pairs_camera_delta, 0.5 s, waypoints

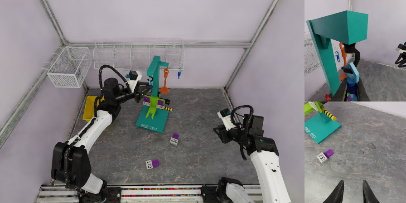R 333 138 745, -30 -7 95, 91 -31 27, 30. L -16 -75 711, 89 -35 28, 45 71 -54, 15. Camera 877, 1 -63 -77

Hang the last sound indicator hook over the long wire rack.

R: position x=+0 y=+0 z=+0 grip=+1 | L: position x=-6 y=-3 z=-2 rotation rx=+2.8 ry=-11.2 rz=+8.7 grip=-15
